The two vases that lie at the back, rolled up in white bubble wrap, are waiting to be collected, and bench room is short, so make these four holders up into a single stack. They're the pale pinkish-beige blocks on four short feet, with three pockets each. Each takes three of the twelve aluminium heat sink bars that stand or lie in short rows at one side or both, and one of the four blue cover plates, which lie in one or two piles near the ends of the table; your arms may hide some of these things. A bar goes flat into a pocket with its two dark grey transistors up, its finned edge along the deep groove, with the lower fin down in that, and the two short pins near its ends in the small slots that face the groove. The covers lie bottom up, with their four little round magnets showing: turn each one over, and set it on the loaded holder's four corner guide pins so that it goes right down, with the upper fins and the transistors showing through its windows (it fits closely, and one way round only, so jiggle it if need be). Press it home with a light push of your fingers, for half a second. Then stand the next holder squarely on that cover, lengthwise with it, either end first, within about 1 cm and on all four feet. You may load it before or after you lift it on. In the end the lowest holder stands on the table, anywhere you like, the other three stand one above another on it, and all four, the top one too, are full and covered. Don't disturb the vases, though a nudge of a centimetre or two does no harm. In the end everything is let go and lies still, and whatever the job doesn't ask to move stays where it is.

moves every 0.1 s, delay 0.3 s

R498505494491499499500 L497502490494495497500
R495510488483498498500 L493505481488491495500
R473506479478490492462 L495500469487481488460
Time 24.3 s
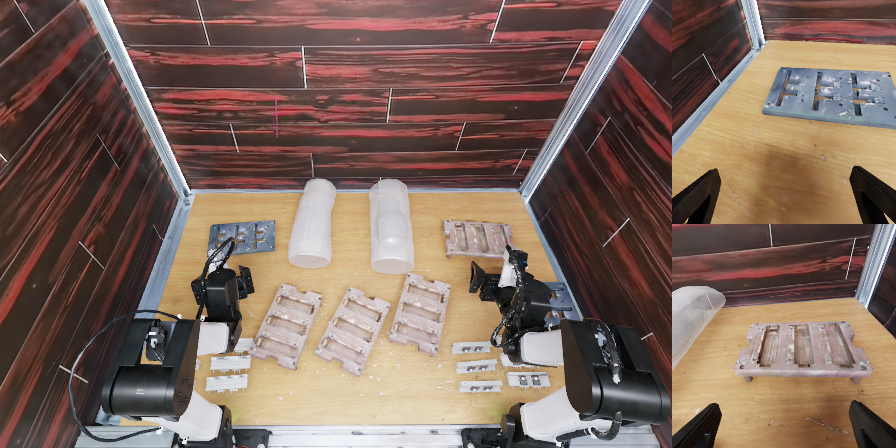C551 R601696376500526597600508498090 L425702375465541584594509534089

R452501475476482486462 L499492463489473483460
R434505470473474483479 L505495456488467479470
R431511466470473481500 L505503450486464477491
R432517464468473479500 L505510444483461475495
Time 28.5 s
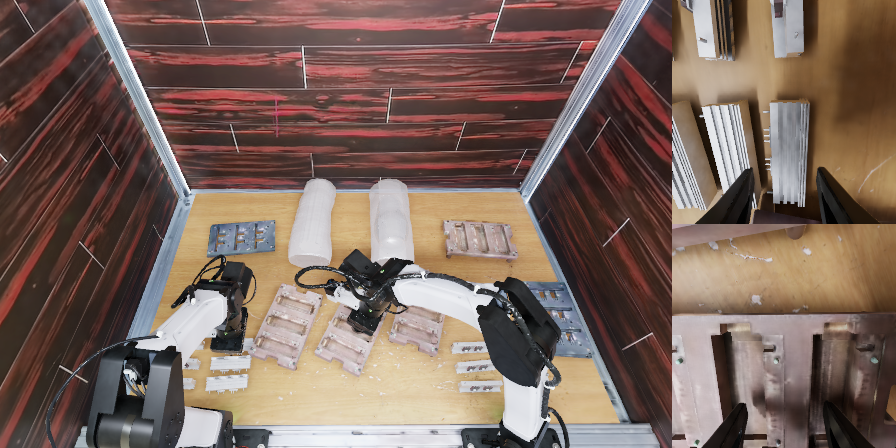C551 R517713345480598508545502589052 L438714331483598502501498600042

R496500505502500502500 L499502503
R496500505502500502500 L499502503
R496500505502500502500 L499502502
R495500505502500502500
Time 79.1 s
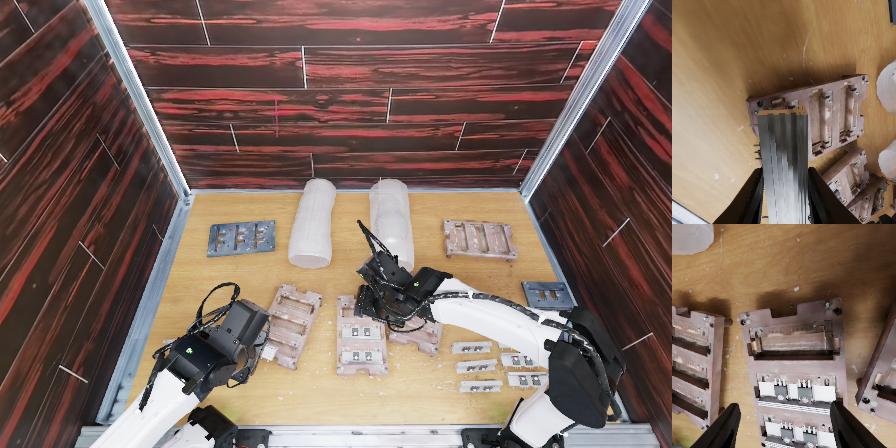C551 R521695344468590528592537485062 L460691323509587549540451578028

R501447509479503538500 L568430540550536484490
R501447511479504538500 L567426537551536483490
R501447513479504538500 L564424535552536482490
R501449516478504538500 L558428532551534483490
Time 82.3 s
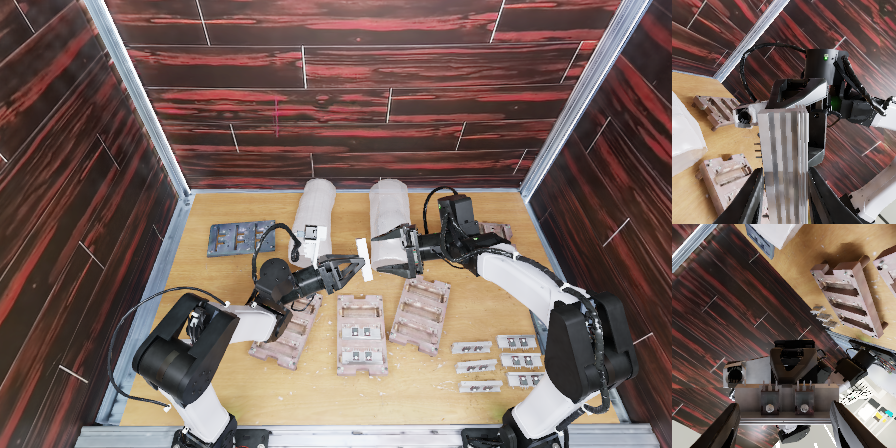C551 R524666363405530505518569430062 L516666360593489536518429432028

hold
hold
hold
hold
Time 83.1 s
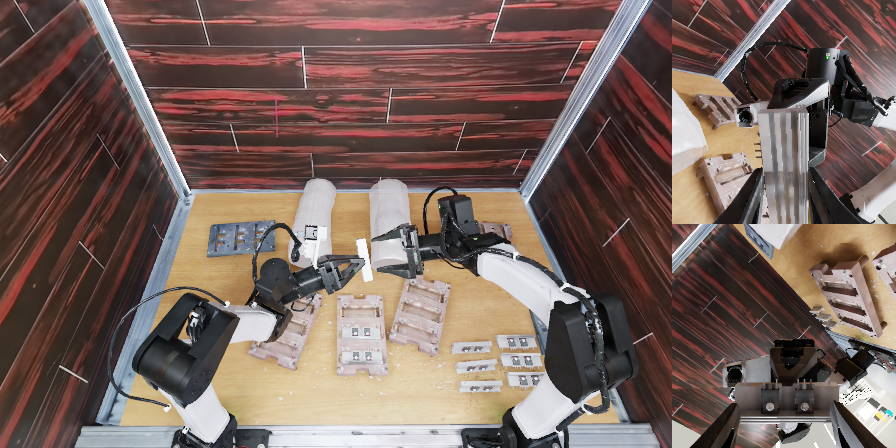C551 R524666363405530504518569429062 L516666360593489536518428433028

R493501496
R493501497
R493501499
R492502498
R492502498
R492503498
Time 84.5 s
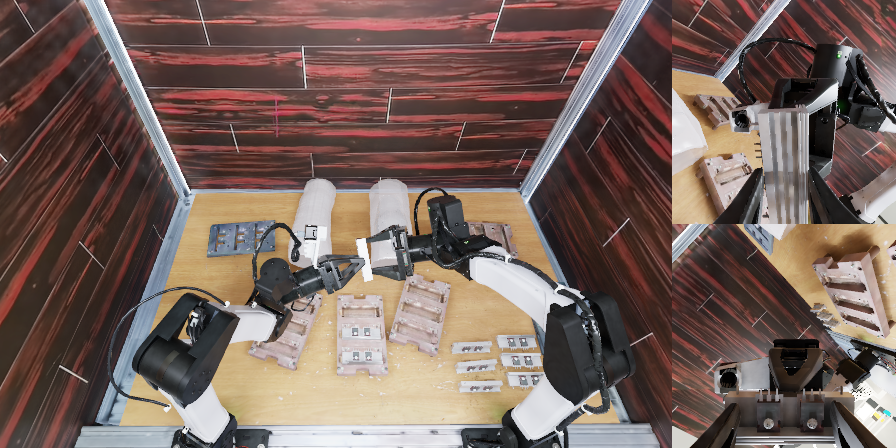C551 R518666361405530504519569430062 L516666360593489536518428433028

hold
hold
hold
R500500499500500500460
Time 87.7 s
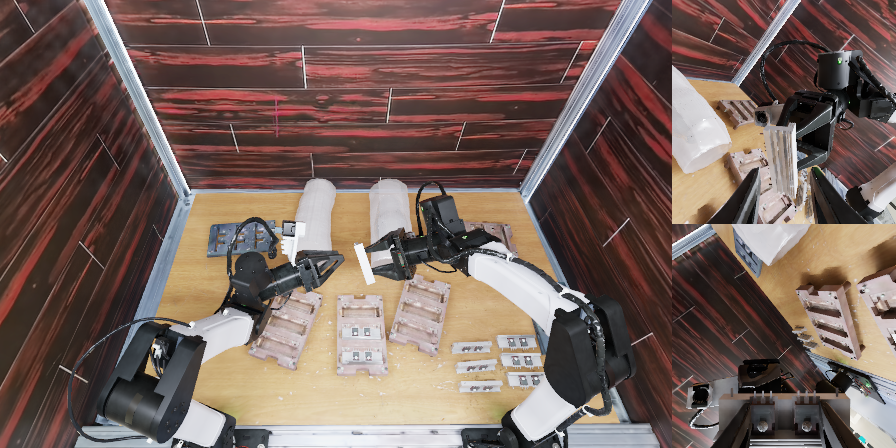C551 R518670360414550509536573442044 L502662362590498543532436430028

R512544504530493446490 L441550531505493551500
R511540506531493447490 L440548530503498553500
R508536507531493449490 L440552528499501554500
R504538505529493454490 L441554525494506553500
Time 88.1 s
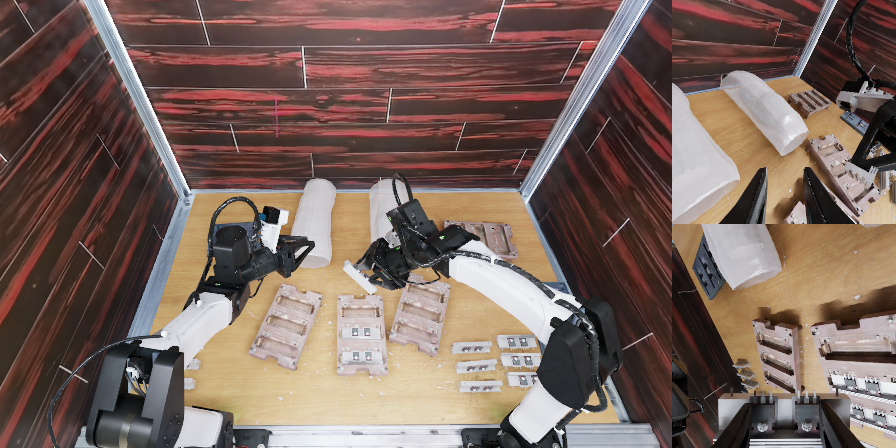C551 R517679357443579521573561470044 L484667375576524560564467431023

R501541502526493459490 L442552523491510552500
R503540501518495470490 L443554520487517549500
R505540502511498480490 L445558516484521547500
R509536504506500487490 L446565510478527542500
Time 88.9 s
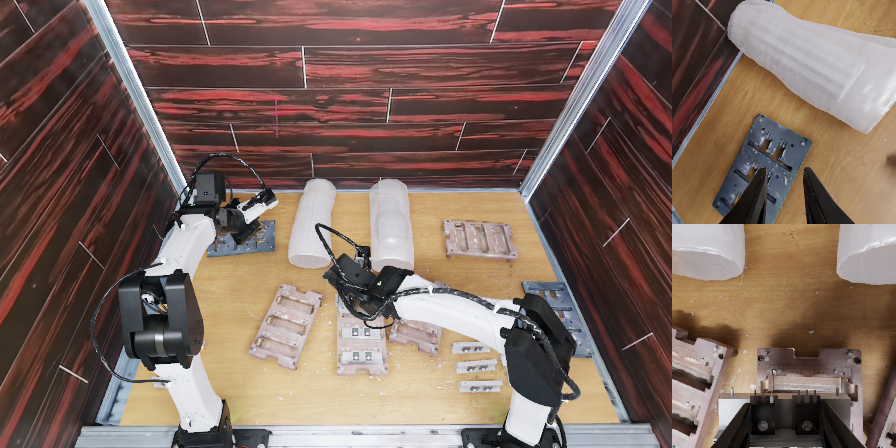C551 R513697352488587548599514501044 L449685403535577553550532420023

R508520503501501493490 L466553509481520518500
R508517503501501493490 L481547500484512510500
R508516503501501493490 L491540497488507505500
R508516503501501493490 L497535488489503501500
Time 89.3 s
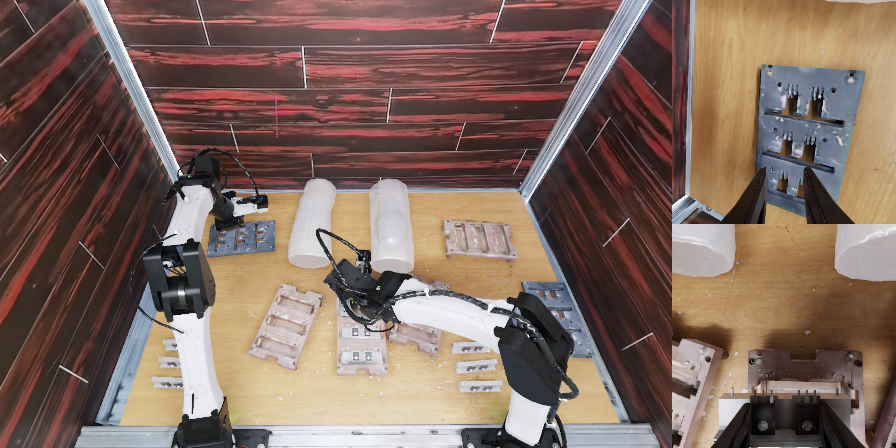C551 R514700352489587549599513500044 L434699415519592535518531407023

R508516503501501493490 L500530487490501499500
R507515502501500494490 L501525488491499498500
R505509501500500496490 L501525488491499498500
R502502501 L501525488491499498500
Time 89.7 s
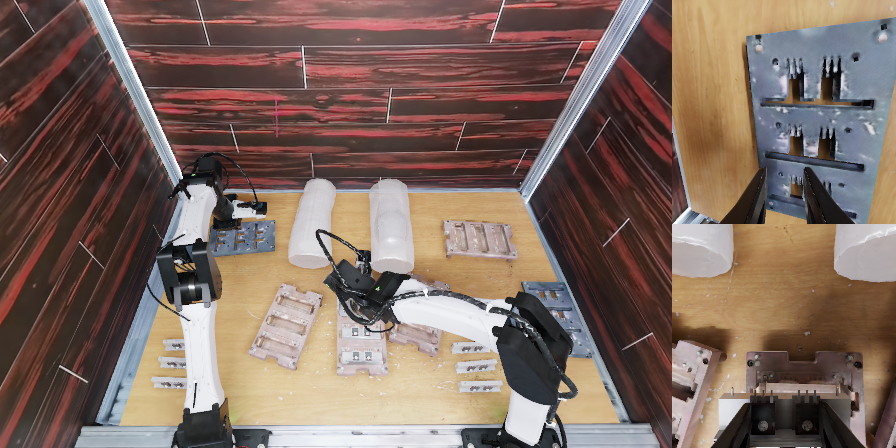C551 R514701353490587549599511500044 L430706419514594529508529404023

L501524488491499498500
L501523488491499498500
L501523488491499498500
L501519489492499498500
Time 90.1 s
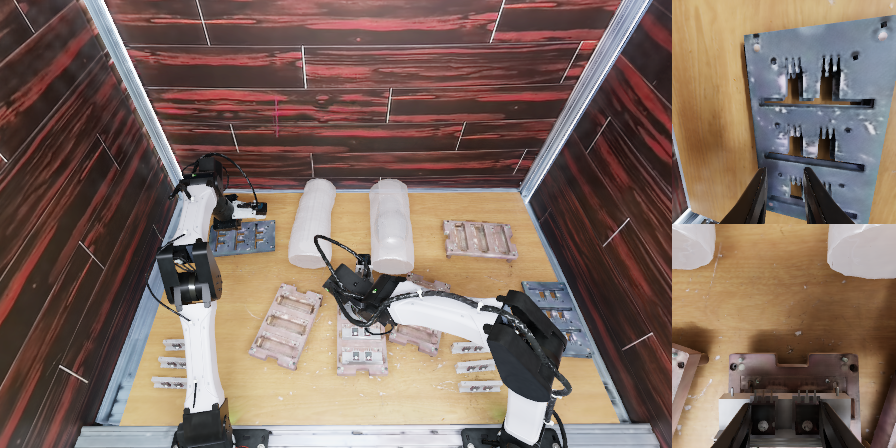C551 R516705353494587549600507500044 L430707419514595529507528404023

L501511492495499498500
L500502495
L500498498
L501497499
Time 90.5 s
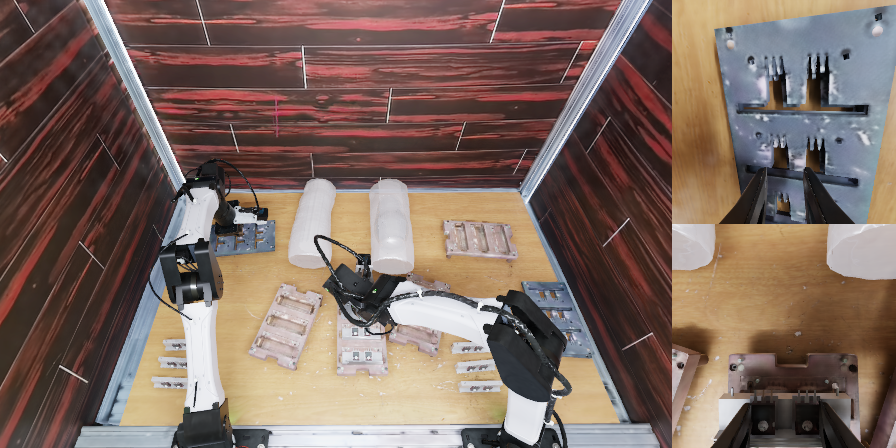C551 R516705353494587549600506500044 L430713417515596523508522403023

L501497499
L502496500
L502496500
L501495501
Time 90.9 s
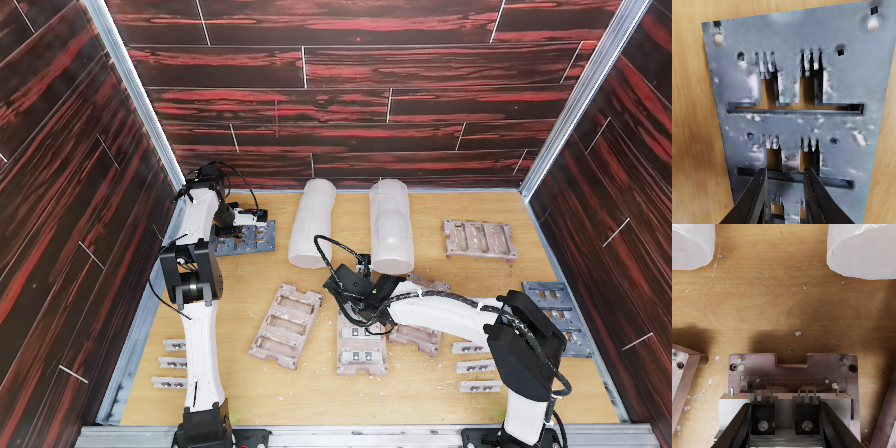C551 R516705353494587549600506500044 L430714416515596522508521402023

L501495501
L501495501
L501495501
L500495501
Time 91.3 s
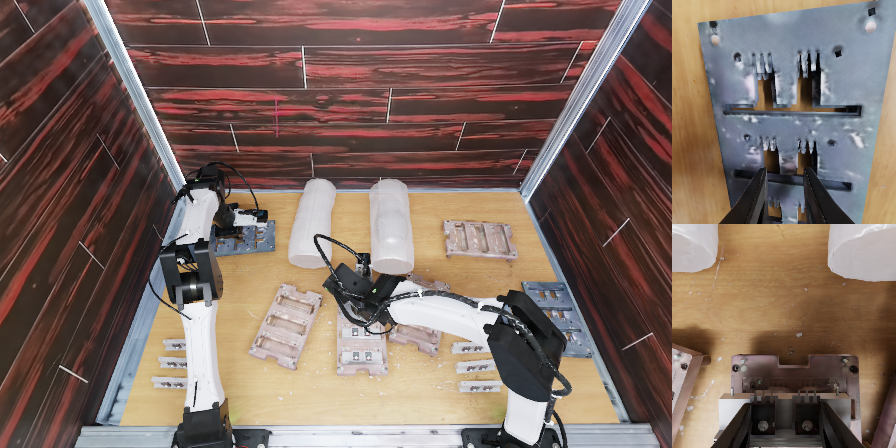C551 R516704353494587550600507500044 L430714416516596521509520402023

L500494502
L500494502
L500494502
L500494502
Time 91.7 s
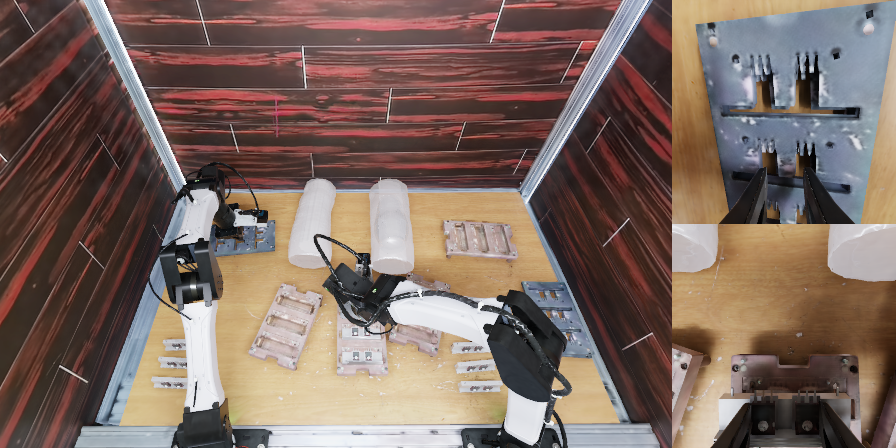C551 R516704353494587550600507500044 L430714415516596521509520402023

L500495502
L500497501
hold
hold
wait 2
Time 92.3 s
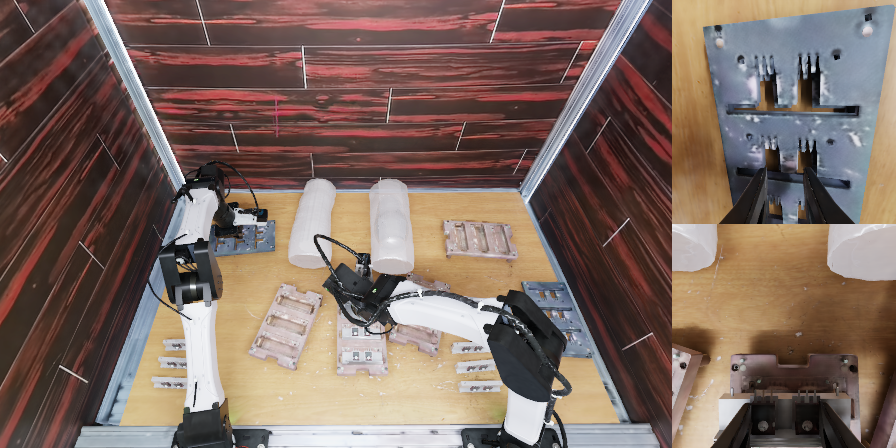C551 R516704353494587549600507500044 L430713416516596522509520402023

hold
R500504500 L498507501
R500506500 L497511501
R501508500 L496514500
R501510500 L497511500
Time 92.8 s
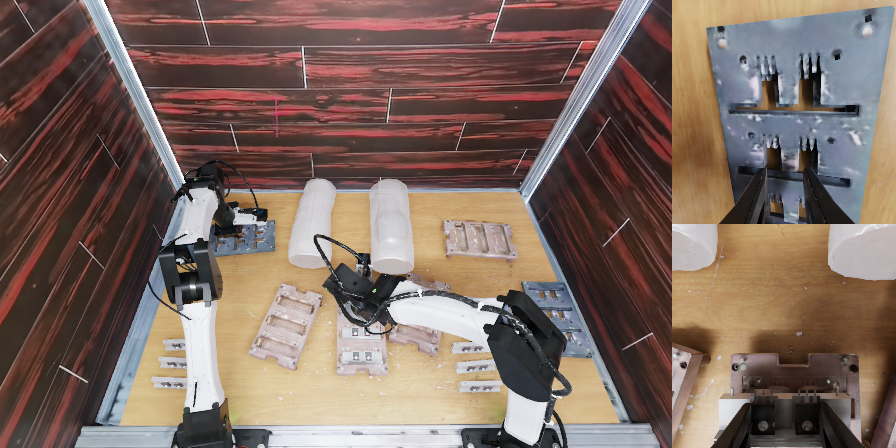C551 R516704353494587549600507500044 L430713416516596522509521403023

R501513500 L497507500
R501514499 L498504501
R502516498 L498504500
R504514497 L498504499
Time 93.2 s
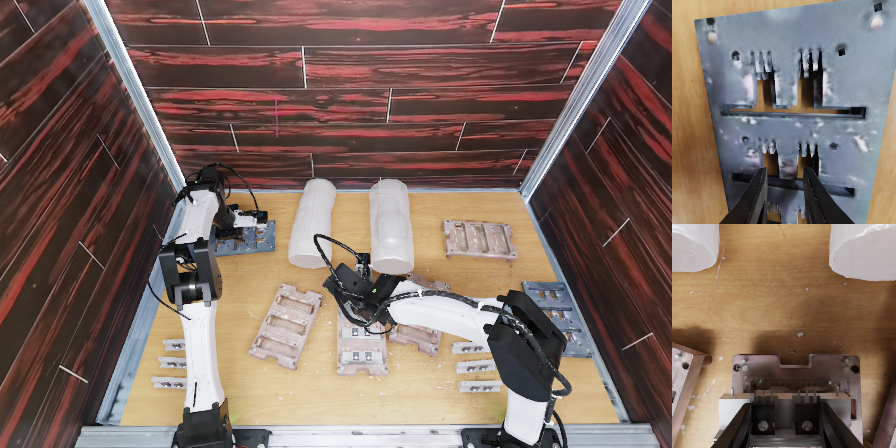C551 R515704353493587550600508500044 L430715416516596522509521403023

R506511496 L498504499
R507509495 L499504499
R507507495 L499504499
R506504496 L500504498
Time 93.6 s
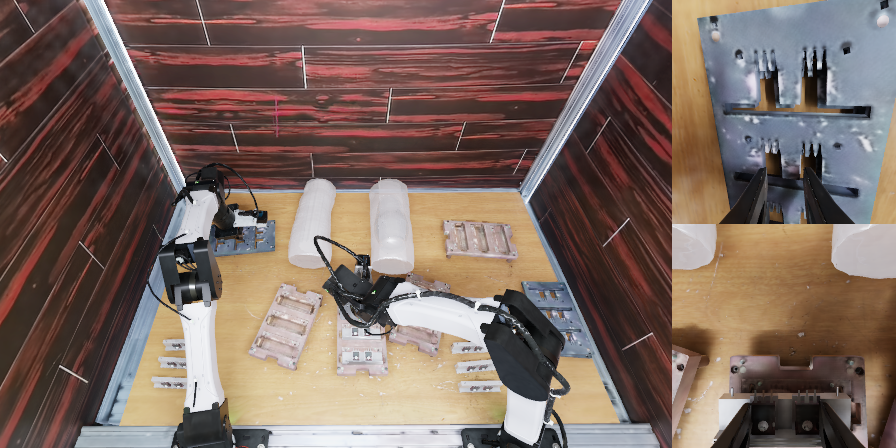C551 R515706353494587549600507500044 L429715416516596523509522403023

R504502498 L500503498
R502499499 L500503499
R502499499
R502499498
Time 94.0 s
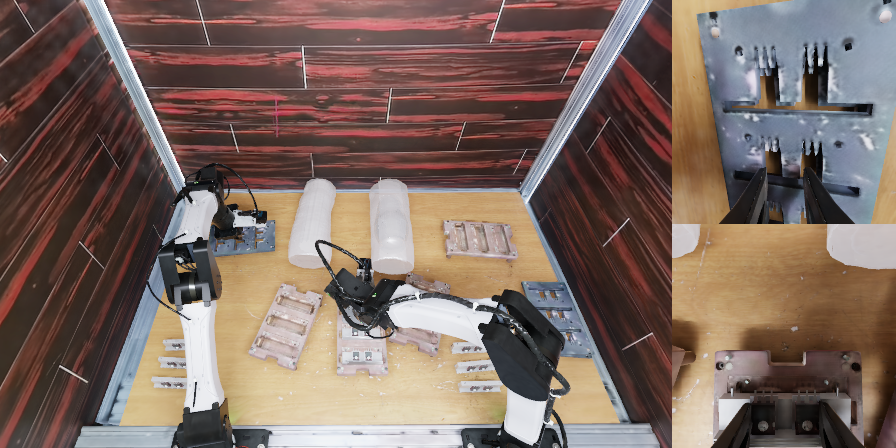C551 R517708352495587548600505500044 L429716416516596523509521403023

R502499499
R502498499
R502498499
R501497499
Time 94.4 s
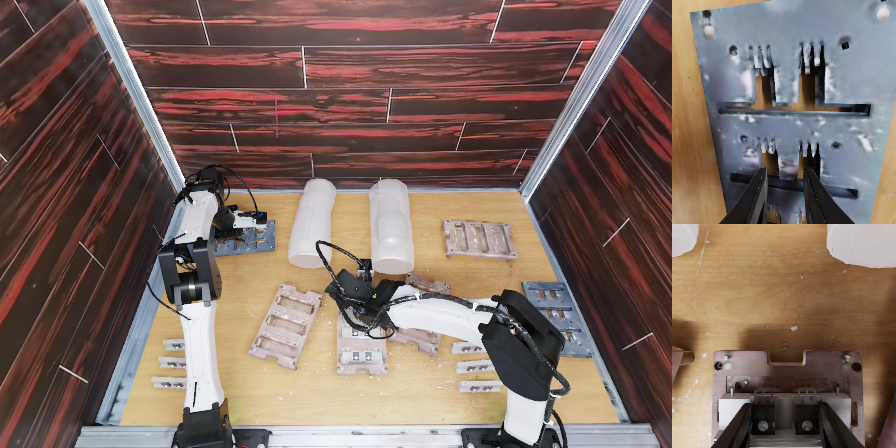C551 R517709352495587549600506500044 L429716416516596522509521403023

R500497500
R500498500
L500502499
L500503498
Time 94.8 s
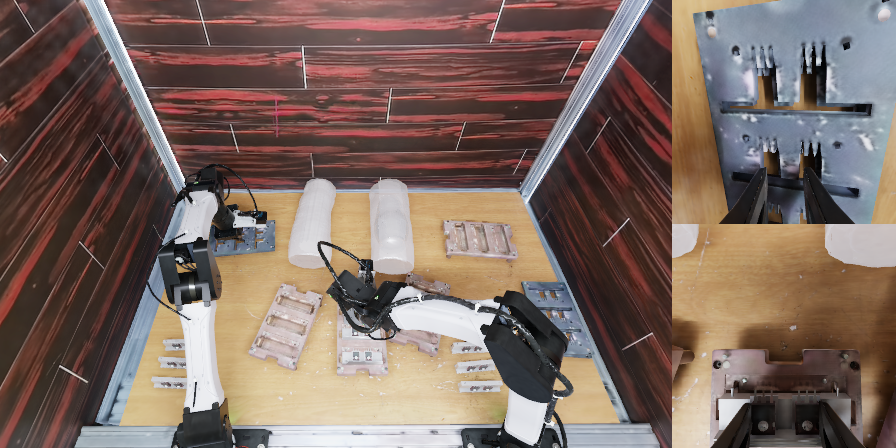C551 R517709352494587549600507500044 L429716416516596523509521403023

L501503499
L501503499
L500503499
L500502499
L500503499
L500502499
L500502499
L500502499
L500502499
L500502499
L500502499
L500502499
R500502500 L500505499
R500505501 L500508498
R500507501 L500510498
R500510501 L500508501
R499513501 L499503504
R499513500 L499500504
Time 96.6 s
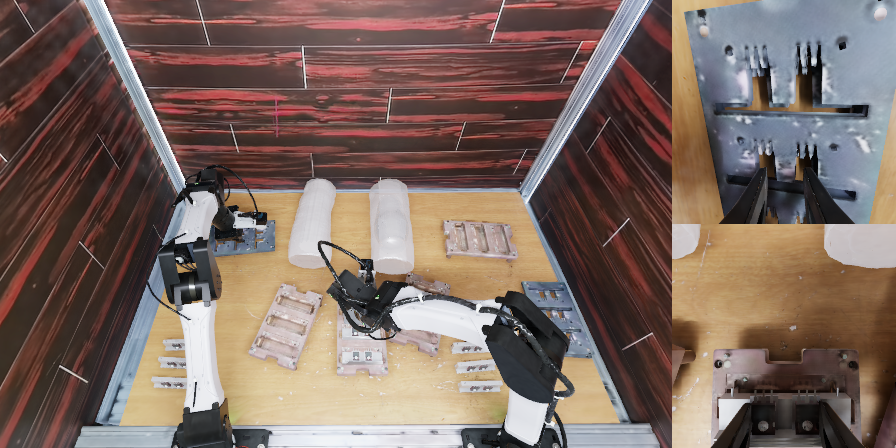C551 R518708352494587549600507500044 L429718415516596521509520402023

R499512500 L499499503
R499511500 L499497502
R500510501 L499497502
R500510501 L499497502
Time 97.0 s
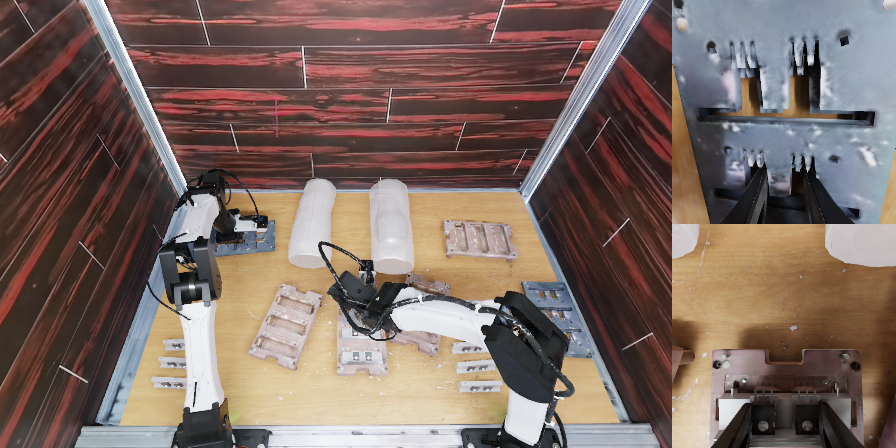C551 R517709352493587550600507500044 L429720415516596521509520402023

R500510501 L500497502
R500510500 L500497502
R499508500 L499498502
R500506500 L499498502
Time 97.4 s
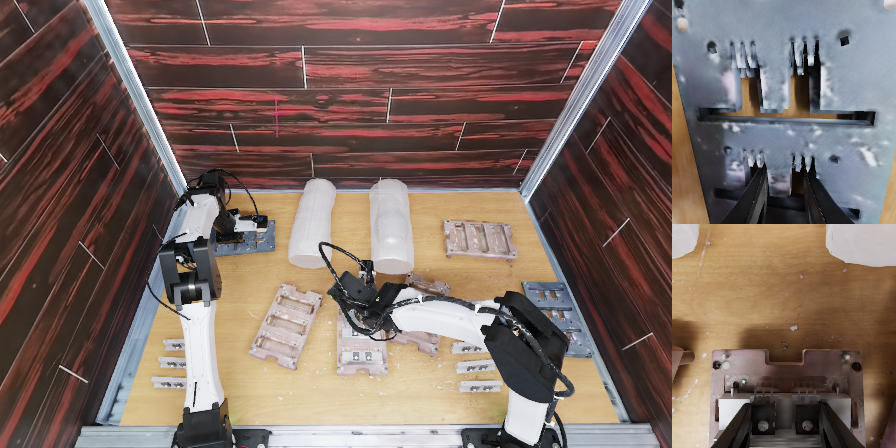C551 R517709352493586550600508500044 L429720415517596521509520402023

R500506500 L500498502
R500506500 L500498502
R500506499 L499498502
R500505500 L499498502
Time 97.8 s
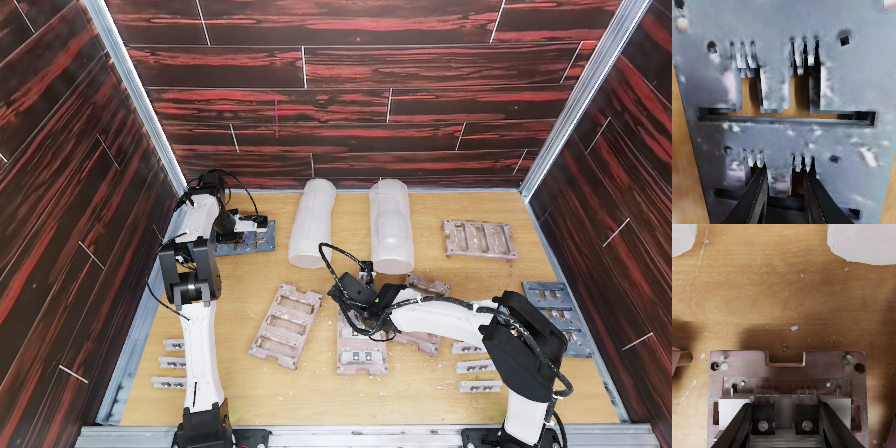C551 R517710352493586550600508500044 L429720415517596521509520402023

R500505500 L499498502
R500505500 L499498502
R500505499 L499498502
R500505499 L499498502
R500505499 L500498502
R500505500 L499498502
R500505500 L500498501
R500505500 L500499498
R500505499 L500499497
R500505499 L500499497
R500505499 L500499497
R500505500 L501499497
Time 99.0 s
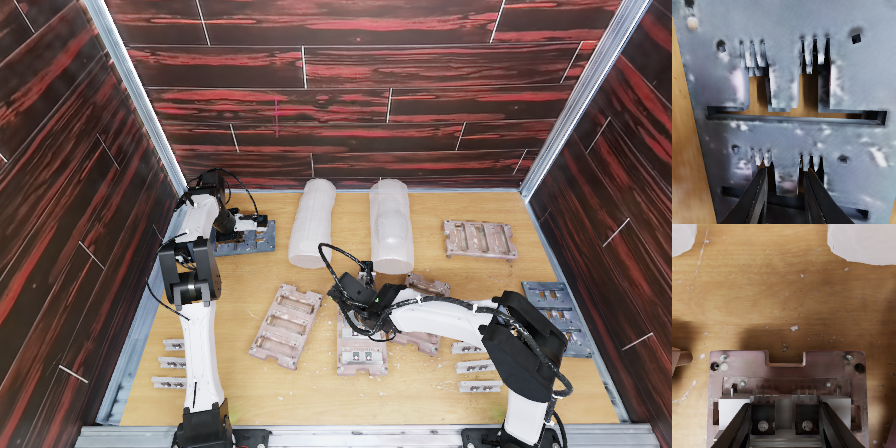C551 R517710352493586550600508500044 L429720416516596523509522403023

R500505500 L501499497
R500505499 L500498497
R500505499 L499497497
R500505499 L499497498
R500505500 L499497499
R500505500 L499497499
R500505500 L499497499
R500505499 L499497499
R500505499 L499497499
R500505500 L499497499
R500505500 L499497500
R500505499 L499497501
R500505499 L499497503
R500505500 L499498504
R500505500 L500499504
R500505499 L500501502
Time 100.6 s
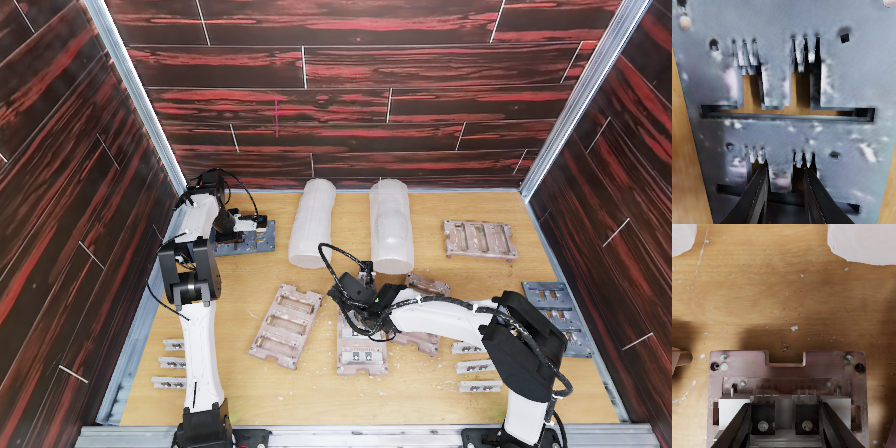C551 R517710352493586550600508500044 L429719415516596521509520402023

R500505499 L501502501
R500505499 L501502500
R500505500 L501502500
R500505500 L501502500
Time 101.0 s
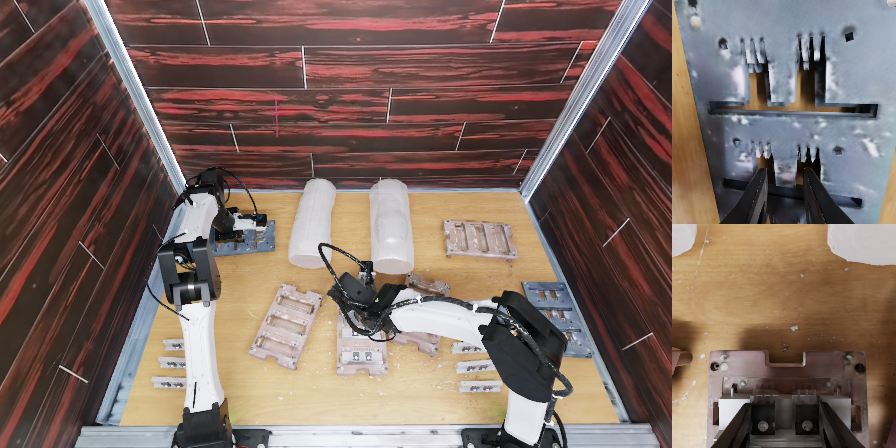C551 R517710352493586550600508500044 L428718416516596522509521403023

R500505500 L501502500
R500505499 L501502500
R500505499 L501502500
R500505499 L501502500
R500505499 L501502500
R500505500 L501502500
R500505500 L501502500
R500505500 L501502500
R500505499 L502502500
R500505499 L502503500
R500505499 L502503500
R500505500 L502503500
R500505500 L502503500
R500505499 L502503499
R500505499 L501503499
R500505499 L501503499
R500505500 L501502499
R500505500 L501502499
R500505500 L500502499
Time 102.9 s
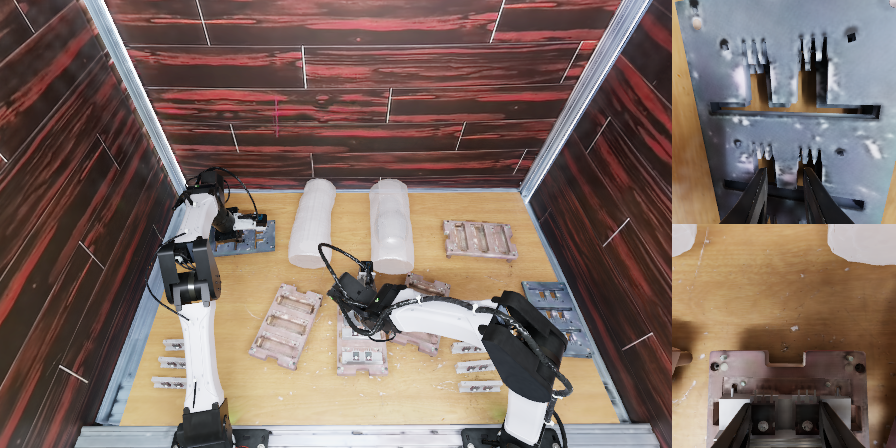C551 R517710352493586550600508500044 L429719416516596523509522403023

R500505499
R500505499
R500505499
R500505499 L500501500499500500477
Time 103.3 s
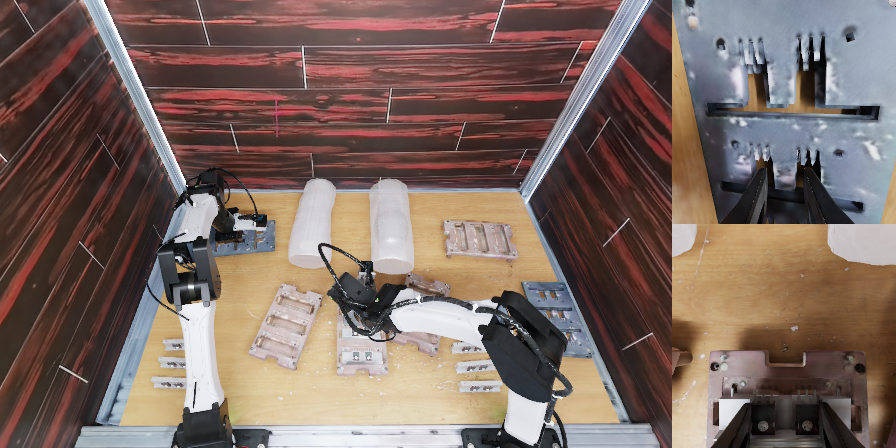C551 R517710352493586550600508500044 L429719416516596522509521403023

R500505500 L500501500499500500477
R500505500 L500500500500500500488
R500505500 L499500500500500500487
R500505499 L500500500500500500487
R500505499
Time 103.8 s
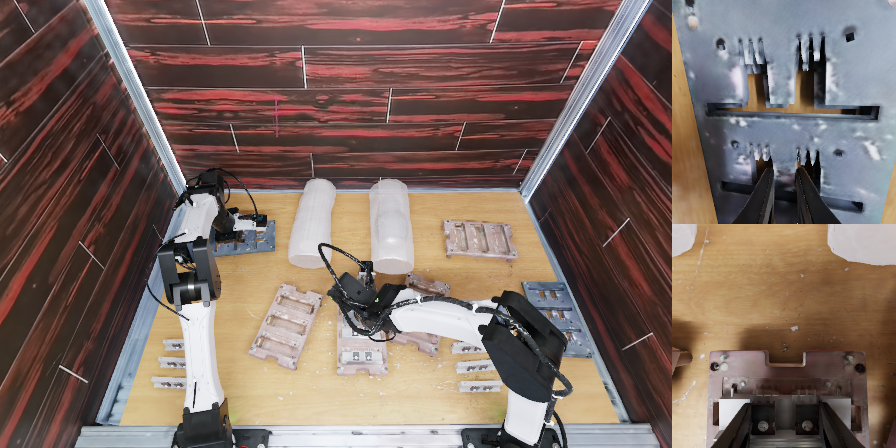C551 R517710352493586550600508500044 L429719416516596522509521403013

R500505499
R500505499
R500505499
R500505500
R501505500
R500505500
R500505499
R500503499500500499519
R500501500500500499519
R500500500499500499518 L501490493498500500490
R503497499 L501480486495500500490
R503488498 L502466484496500500490
R502479498499500499500 L502453485
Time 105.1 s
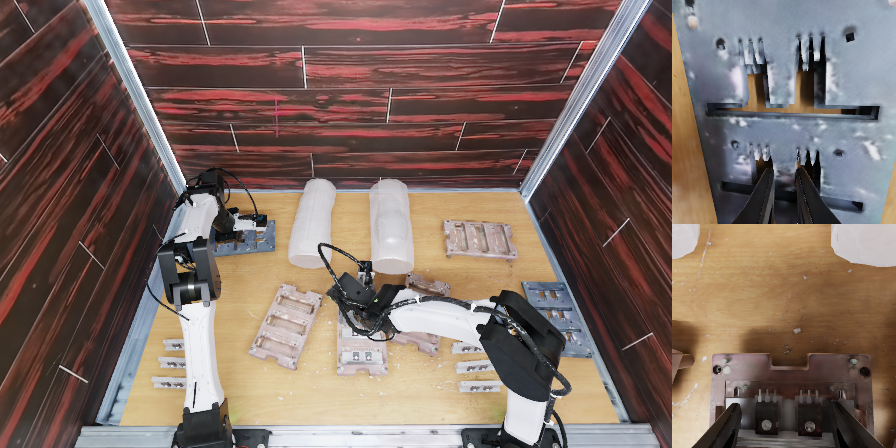C551 R517711352493586551600508500061 L429719416516596522509521403013

R502481498 L503441479500499499490
R502484498499500499500 L505428471501499499490
R504481496 L509414455500498497490
R504476496498499499500 L513404442499497496490
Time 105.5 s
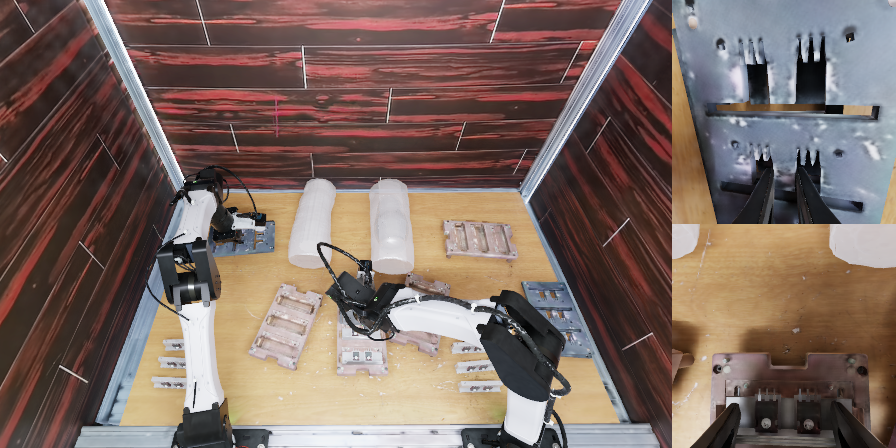C551 R517710352494586550600507500062 L429714412517597516509515402013

R501470497499498501500 L518401447502495492490
R499464497499497503500 L522404456506493490490
R499459496499495508461 L538419466510491481490
R501454495499494511461 L551429473514489475490
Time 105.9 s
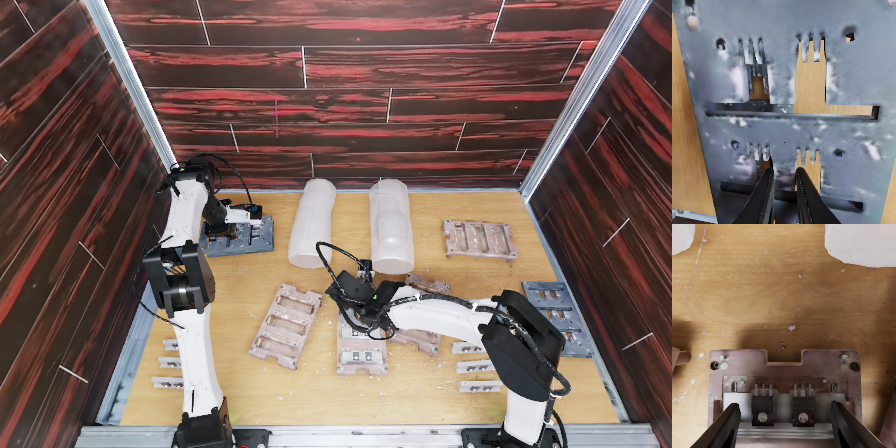C551 R517709352496587549600505500062 L431694400518597515510513401013

R505451495498493515478 L566442472510489467490
R508453493498491516500 L574447476506490461490
R512458489496490517500 L579452478496491457490
R512462488496489517500 L578457476486491454490
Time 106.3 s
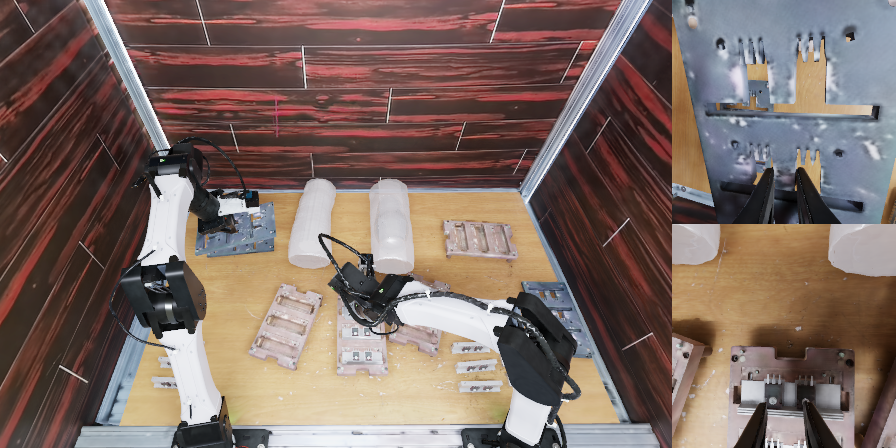C551 R517701352488587547599511503024 L440673388531593522522515404013

R510461488496489519500 L572461478475491457490
R508459488497488520500 L567463477468492459490
R508459487497488520500 L558467480466492464490
R508458486498488521500 L550475482466492468490
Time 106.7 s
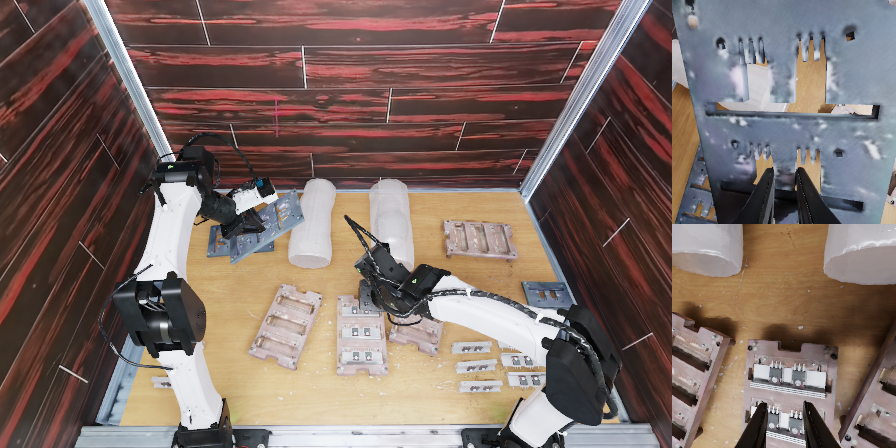C551 R522691351473586543596527508024 L461663381560578520534499406013

R508458486498487521500 L547480481466491470490
R508458485498487521500 L548480481468490470490
R507458485498487521500 L549480475473490470490
R508459482498487521500 L548472470483490471490
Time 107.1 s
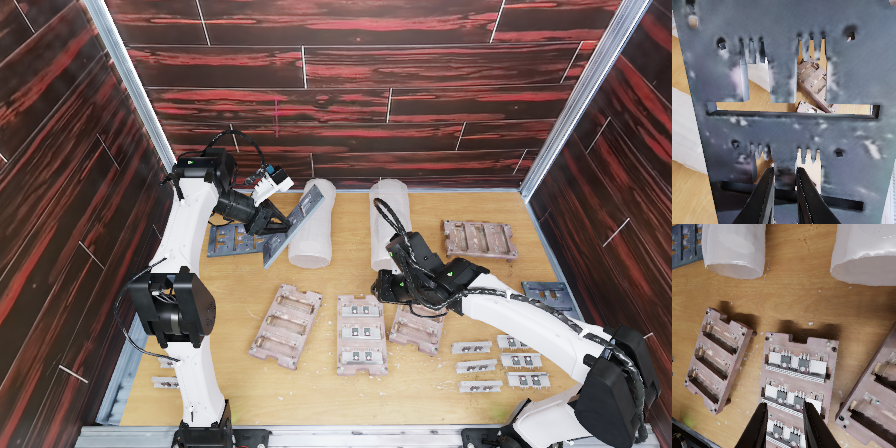C551 R526682350455581538589544512024 L477657376579560505536460416013

R509460481498486520500 L543460470493491473490
R509459479497486520500 L538452474499493474490
R509459479497486520500 L532453483502494476490
R509456478498486521500 L528462486501495478490
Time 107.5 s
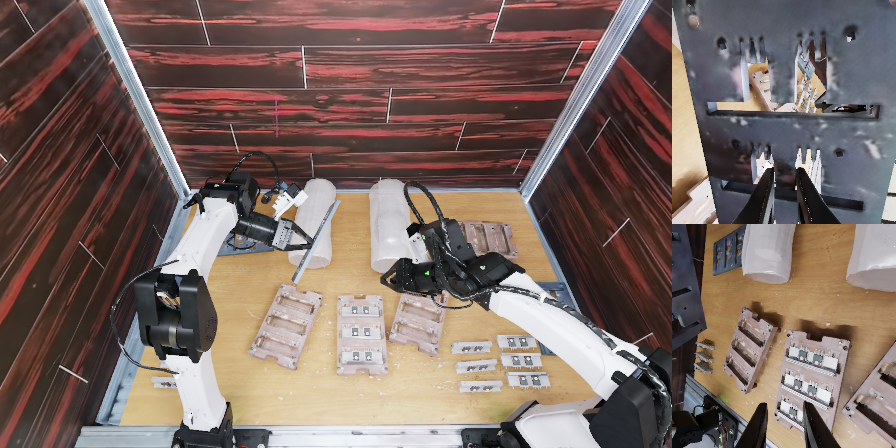C551 R530672350438572533578560516024 L491663366590544496534426442013

R509452479499486522500 L526466486501495480490
R509448479501486523500 L525464486502495480490
R508445480502487523500 L525459485504494479490
R507444481502487523500 L524456485505492478490
